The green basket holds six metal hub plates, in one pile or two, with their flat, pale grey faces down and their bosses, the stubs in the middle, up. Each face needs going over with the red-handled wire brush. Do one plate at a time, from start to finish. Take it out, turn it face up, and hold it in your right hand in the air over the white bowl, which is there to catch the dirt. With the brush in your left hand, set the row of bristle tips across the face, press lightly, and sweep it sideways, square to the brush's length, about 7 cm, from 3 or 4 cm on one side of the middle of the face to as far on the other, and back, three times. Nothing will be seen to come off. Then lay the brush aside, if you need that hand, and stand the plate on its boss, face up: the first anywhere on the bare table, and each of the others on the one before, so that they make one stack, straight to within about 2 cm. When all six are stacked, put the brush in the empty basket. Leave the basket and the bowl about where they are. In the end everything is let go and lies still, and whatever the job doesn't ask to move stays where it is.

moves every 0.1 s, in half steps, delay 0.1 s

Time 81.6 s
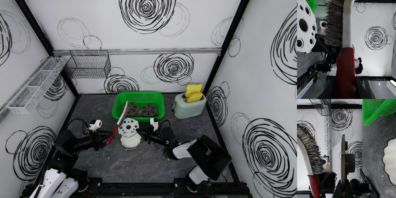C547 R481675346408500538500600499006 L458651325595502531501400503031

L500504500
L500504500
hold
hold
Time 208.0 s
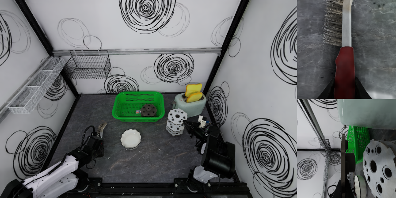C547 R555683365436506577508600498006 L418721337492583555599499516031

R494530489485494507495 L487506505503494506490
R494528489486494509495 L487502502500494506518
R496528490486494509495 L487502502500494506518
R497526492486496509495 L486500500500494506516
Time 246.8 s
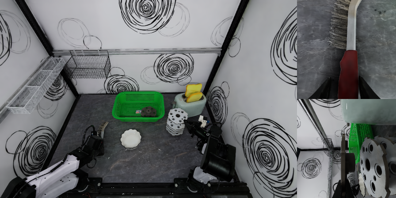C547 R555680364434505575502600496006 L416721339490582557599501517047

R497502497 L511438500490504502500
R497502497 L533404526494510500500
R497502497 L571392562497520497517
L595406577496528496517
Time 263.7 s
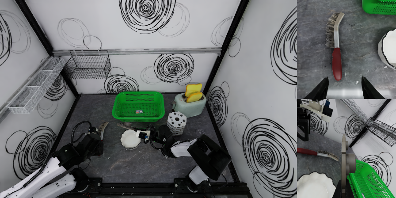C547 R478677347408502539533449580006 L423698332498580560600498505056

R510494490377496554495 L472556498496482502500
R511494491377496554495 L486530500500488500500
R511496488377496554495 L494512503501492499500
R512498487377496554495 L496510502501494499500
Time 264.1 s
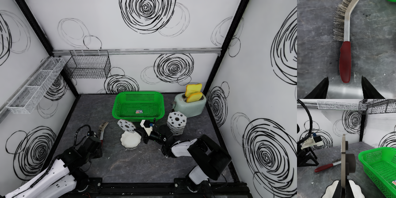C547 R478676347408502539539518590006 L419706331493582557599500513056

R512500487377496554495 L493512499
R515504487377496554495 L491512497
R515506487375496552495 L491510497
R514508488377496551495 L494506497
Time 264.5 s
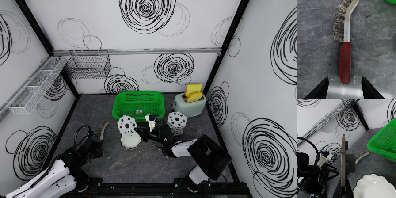C547 R479674347408500539526573563006 L418707331492582557599499514056

R514510488385496548495 L496504499
R514510488391496545495
R514512488413498536495
R513512490434498526495
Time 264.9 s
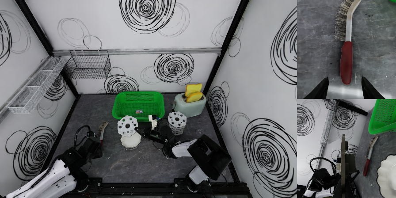C547 R480673347408500538507598517006 L418708331491582557599500515056

R513512490459498516495
R511510491475500509495
R511510491487500505495
R510512493493500502495
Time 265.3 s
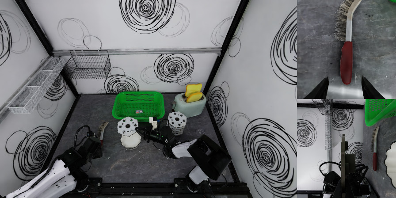C547 R480673347408500538500600501006 L418708331491582557599500516056

R510512493
R510512493
R508510494
R506506497
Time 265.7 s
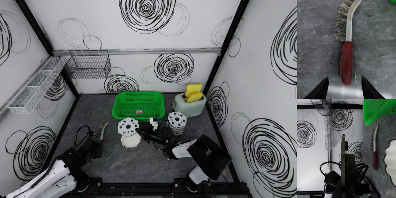C547 R481675347408500538500600498006 L418708331491582557599499516056

hold
R501496499
hold
hold
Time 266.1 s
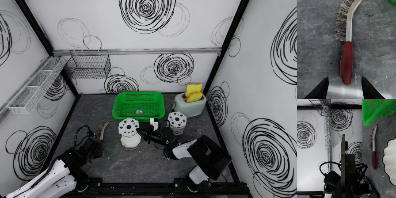C547 R481675347408500538499600499006 L418708331491582557599499516056

hold
hold
hold
L507504513504504498500
L515510525506510497500
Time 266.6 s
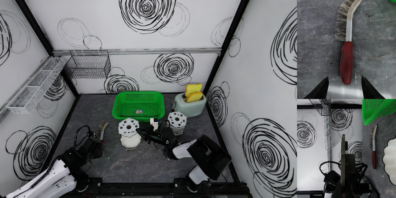C547 R481675346408500538500600499006 L418708331491582557599499516056

L515522534507512496500
L516532538507514496500
L516538535504514496500
L518536534504514496500
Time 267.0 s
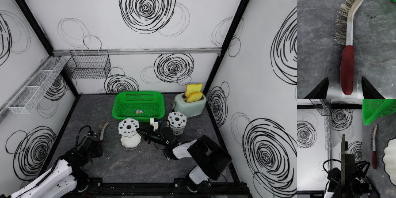C547 R481674346408500538499600499006 L417713335491580559599500515056

L519524529506512494500
L519518524506510494500
L517514519506508494500
L513516515501506496500
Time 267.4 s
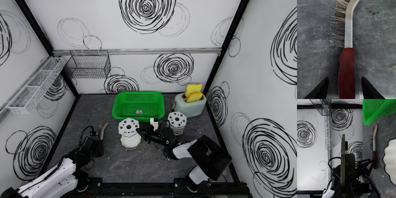C547 R481674346408500538499600499006 L417718338493580559599500512056

L510514510501504496500
L510514507498504496500
L509512503498504496500
L506516500497504497500
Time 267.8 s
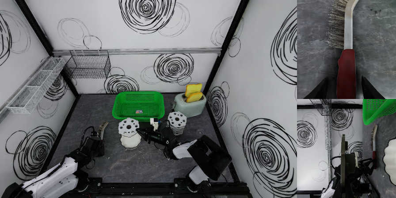C547 R481674346408500538499600499006 L417720339492580559599500512056

L506516497496504499500
L507510498497504497500
L510506501497504497500
L510502501498504496500
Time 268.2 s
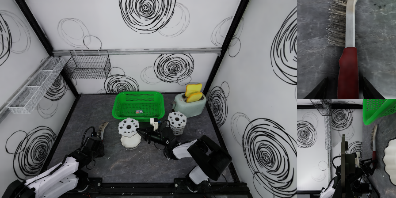C547 R481674346408500538499600499006 L416722338492581558599501512056

L510502501498504496500
L508502500498504496500
L508502500
L508502500
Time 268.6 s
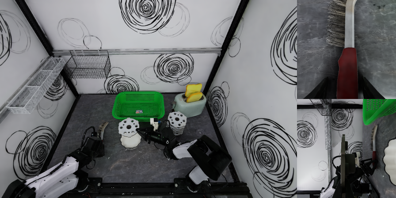C547 R481674346408500538499600499006 L417722338493581558599500512056

L506502500
L506502500
L506502500
L503502500
hold
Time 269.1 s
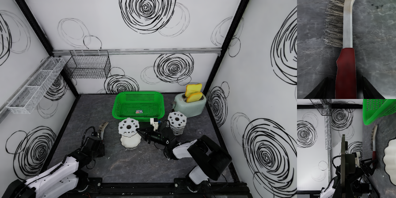C547 R481674346408500538499600499006 L417722339494581558599500511056

hold
L501502499499500499460
L501502499499500499460
L501502499499500499463
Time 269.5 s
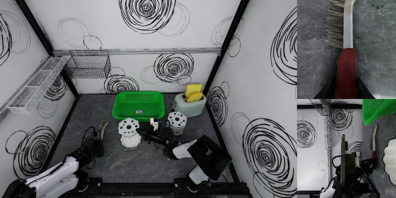C547 R481675346408500538500600499006 L417722339494581558599500511031

L500502497499500499470
L500502497500500500470
L500502497499500501470
L497492489496498502490
L492482479492498503490
L499448477493498499490
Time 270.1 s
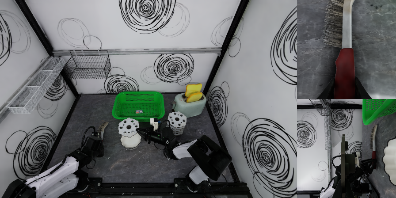C547 R481675346408500538500600499006 L417722338494582557599500511031

L507418476494496494490
L524392492509490467490
L537378508521484443490
L547382506524484429490
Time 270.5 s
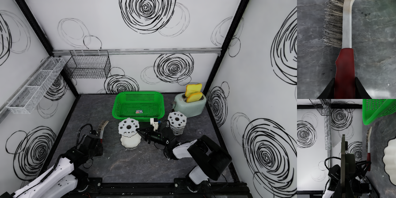C547 R481675346408500538500600499006 L421709337504580560598487511031

L554382502522490422490
L565372501521500420490
L571358501524508417490
L579344501526516420490
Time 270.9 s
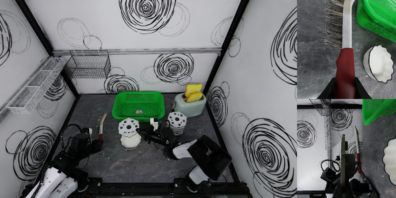C547 R481675346408500538500600499006 L428694337529568568586450513031

L585334501529522420490
L589326497531528422490
L588316495532532420490
L586318485529536417490
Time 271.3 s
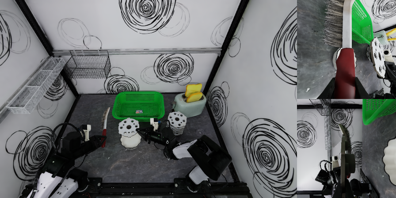C547 R481675346408500538500600499006 L440677336557548567564423502031

L583320477525540416490
L578336464517546419490
L573350456508550422490
L563390452494550431490
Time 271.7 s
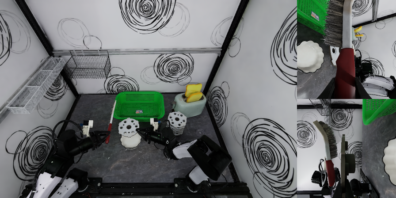C547 R481675346408500538500600499006 L452659332581521555530405492031

L554428449482550441490
L537464458478540457490
L528480468482530469490
L515474478494520480490
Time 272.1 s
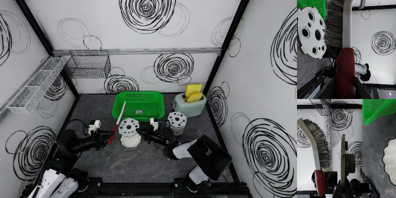C547 R481675346408500538500600499006 L458656328592509538509400503031

L508466486505512486490
L505460489513506490490
L503464491515504493490
L501468493514502494490
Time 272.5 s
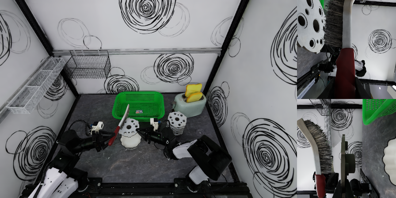C547 R481675346408500538500600499006 L459656326594507532504400509031

L500470494514502494490
L500472494513502495490
L500478494510500496490
L500486497506500497490
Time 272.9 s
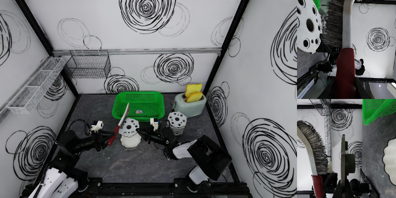C547 R481675346408500538500600499006 L459654326595504532502400505031

L500490500
L500496503
hold
hold
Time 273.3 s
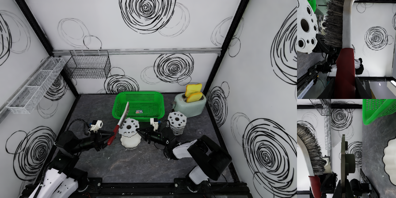C547 R481675346408500538500600499006 L459653326595502532501400503031

hold
L497524503497498503490
L493550504494498503490
L492580506487498505490
L490600507483496506490
L492574503487498505490
L492556500483498503490
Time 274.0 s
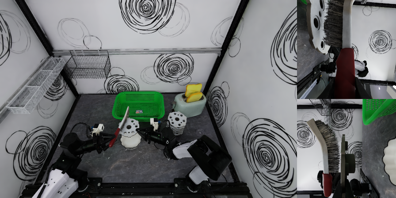C547 R481675346408501538500600498006 L458664327594506533503401510031

R500496500 L490556502472496503490
R500494500 L494548503476494505490
R500494500 L499542507480494503490
R500490500 L527540498485502505490
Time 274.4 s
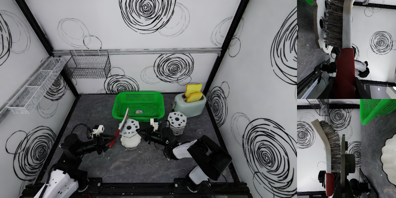C547 R481676346408502538501600497006 L458665327594507533503401511031

R500490500 L551538490486506506490
R500490500 L572540480486516506490
R499490499 L574540477487518507490
R499488499 L546538489487510507490
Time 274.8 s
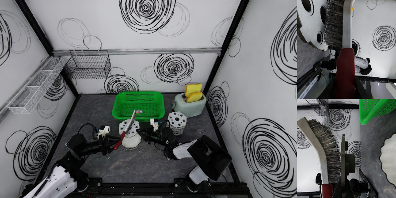C547 R482676346408503538501600497006 L468666323597507524505401510031

R499486501504500504495 L532542489483508509490
R497486500504500504495 L525544485479510510490
R497486500 L508548486476506513490
R497488497 L490552485472506515490
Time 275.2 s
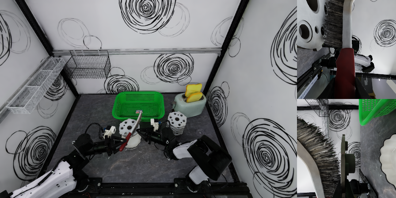C547 R482676347408502540501600497006 L473666323597506522505400509031

R497488497 L460552487472502512490
R497488497 L439550494471496511490
R499490501 L424548510472486509490
R500496503 L423548517475482506490
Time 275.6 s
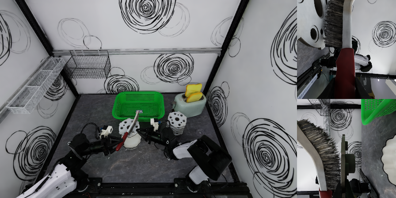C547 R482675346408500538500600499006 L465664324597505526503400509031

L438548518476484505490
L452546518479484505490
L485544507482492505490
L506542503483496506490
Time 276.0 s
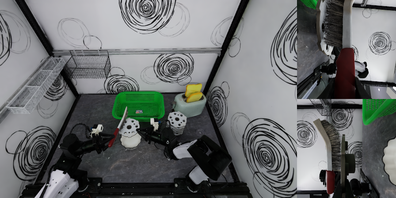C547 R482675346408500538499600499006 L456664328593505536502400510031

L538540492485506505490
L559538485486512506490
L574540477486518506490
L576540476487520507490
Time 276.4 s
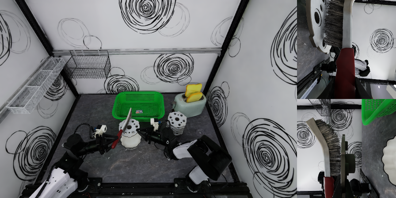C547 R482675346408501538500600498006 L465665324596506527504401510031

R499496501 L548538488487510507490
R499494501 L532540489483508509490
R499492499 L525542485480508512490
R499492499 L507546487478506512490
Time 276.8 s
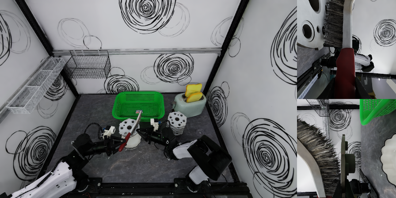C547 R482676347408502539501600497006 L472666322598506521505400508031

R499492499 L490550487473506513490
R497492497 L460550490473502511490
R497492497 L439548494472496509490
R500494500 L424548510473486508490
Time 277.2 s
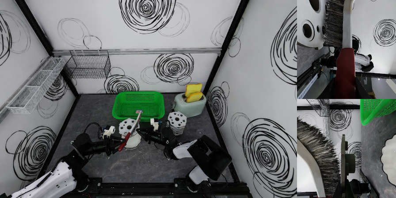C547 R482675347408501539500600498006 L468665323597506522504400509031

L423552517473482508490
R501508499 L437550520476484508490
R501510499 L452548518478486506490
R501510499 L483546509479492505490
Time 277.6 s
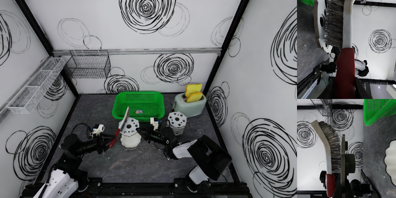C547 R482674347408499538499600499006 L457664327594505534502400508031

R501508499 L507544504480496506490
R501508499 L538542492482504505490
R501508499 L561540486483510506490
R501506499 L574542477483518506490
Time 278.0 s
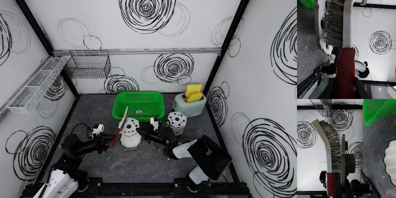C547 R482674347408500539499600499006 L461664326595505531503400508031

R501506499 L574544477483518509490
R501504499 L548540488485510507490
L534542488480508509490
L525546485476510510490
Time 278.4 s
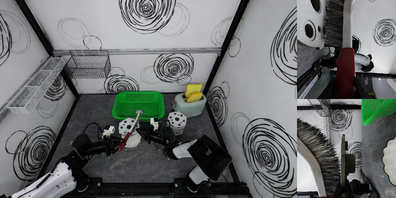C547 R482675347408501539500600498006 L471665322598506521504400507031

L507550487473506513490
L490554485472506515490
R497496494 L460550490471500513490
R497496497 L439550497471496511490
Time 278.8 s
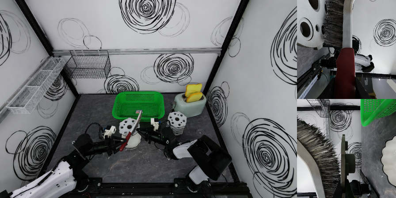C547 R482675346408501538500600498006 L471665322598506520504400508031

R501496501 L424548513472486509490
L421546519475482506490
R500504503 L437546517478484506490
R500504503 L452544515479486505490
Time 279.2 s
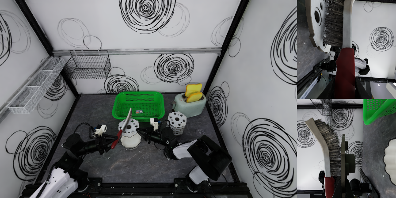C547 R482674346407499538499600499006 L460664326595505531502400509031

R502504504 L483538503485496505490
R502504504 L501530499490500504490
R501504501 L510504493492502503490
L513476493494504503490
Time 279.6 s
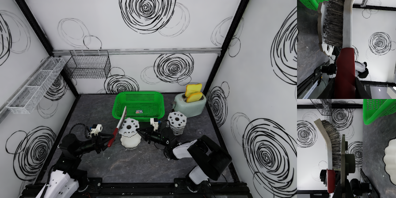C547 R482674346407500538499600499006 L456664328593505535502400509031

L513444493501506501490
R500504503 L511418494508506500490
R500506503 L507440496507502498490
R500506503 L503474497
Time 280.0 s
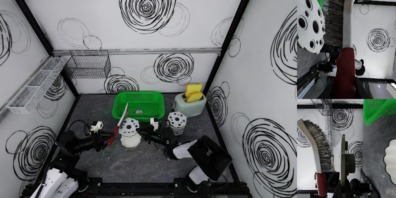C547 R482674346408499538499600499006 L459652326595503531501400504031

R500506503 L499506501
R500506500 L499510504494498503490
R500506500 L497510503
R500506500 L499508501
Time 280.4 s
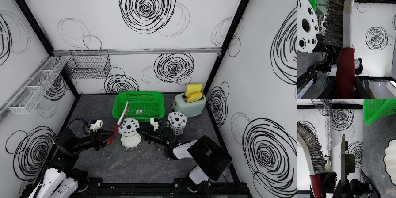C547 R482674346408499538499600499006 L459652326595503531502400505031

R500506500 L499506501
R500506500
R500506500
R500506500
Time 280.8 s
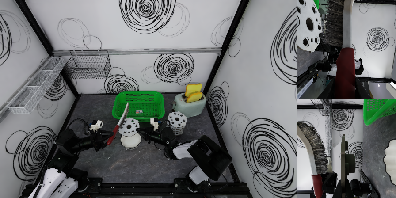C547 R482674346408499538499600499006 L459653326595505531502400507031

R500506500
R500504500
hold
hold
